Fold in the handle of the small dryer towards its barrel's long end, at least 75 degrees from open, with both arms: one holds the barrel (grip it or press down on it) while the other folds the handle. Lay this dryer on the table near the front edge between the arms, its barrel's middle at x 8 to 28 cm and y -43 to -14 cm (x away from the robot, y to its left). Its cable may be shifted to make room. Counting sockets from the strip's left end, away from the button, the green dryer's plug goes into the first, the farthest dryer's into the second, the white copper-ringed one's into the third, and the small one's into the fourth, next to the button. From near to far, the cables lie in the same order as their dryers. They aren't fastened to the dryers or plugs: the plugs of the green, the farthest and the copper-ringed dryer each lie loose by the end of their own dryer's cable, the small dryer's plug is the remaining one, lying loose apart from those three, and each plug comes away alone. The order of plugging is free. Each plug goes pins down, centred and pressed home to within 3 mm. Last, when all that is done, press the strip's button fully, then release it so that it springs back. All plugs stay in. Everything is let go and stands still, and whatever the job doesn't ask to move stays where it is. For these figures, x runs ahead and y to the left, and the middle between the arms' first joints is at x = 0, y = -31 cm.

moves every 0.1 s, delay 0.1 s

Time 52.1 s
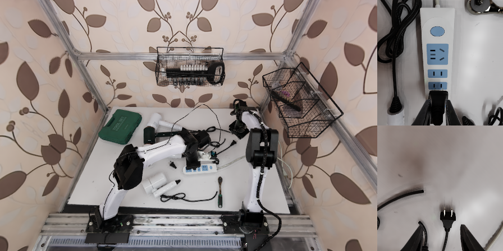C551 R571708396506599515565507424046 L508704345515599501509500400018

R500501498
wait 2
R499508498498500501500 L501501501501499499490
R498515496496500501500 L501503503
R498516496496500501500 L501503503
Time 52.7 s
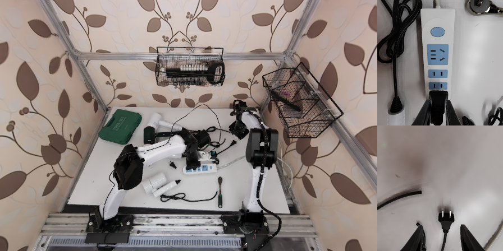C551 R571709396507599514565506425046 L508703346515599501509500400018

R498520495495500501500 L500503502
R498520496495500501500 L499503501
R498516497496500501500 L499503500
R498515497496500501500 L499504500
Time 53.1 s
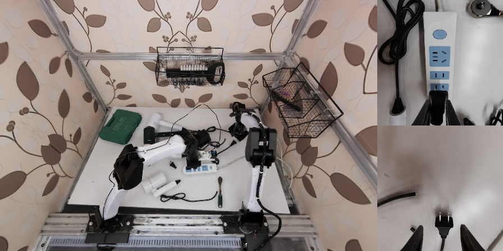C551 R571713395507599510565504425046 L508703346516599502509501400018

R499513497496500501500 L498503500
R499513497496500501500
R499513497496500501500
R498512497496500501500
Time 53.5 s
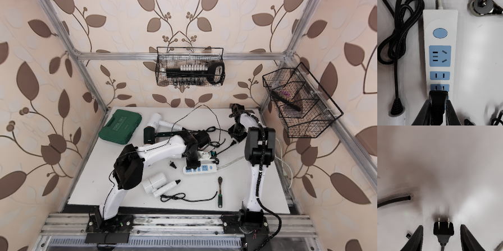C551 R571716394507599508566502424046 L508704346516599502509501400018

R498511497497500501500
R498508498
R499506499
R499505499
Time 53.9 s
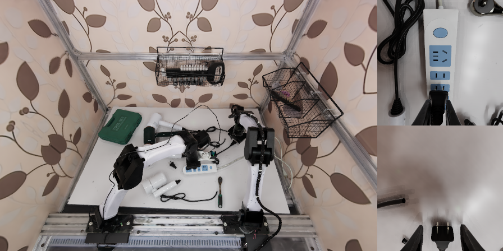C551 R571718394506600506566501424046 L508704346516599502509501400018

R499505499
R498505499
R498505499
R498505499
R499502499
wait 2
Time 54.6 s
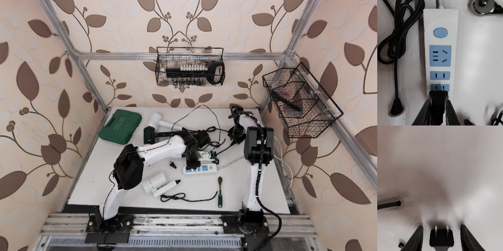C551 R571720394506600505566500424046 L508704346516599502510501400018

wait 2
R499499500500500500473 L500502499
R499499500500500500473 L500506499499500501490
R500499500500501500485 L500508499
R500499500500501500492 L501508500
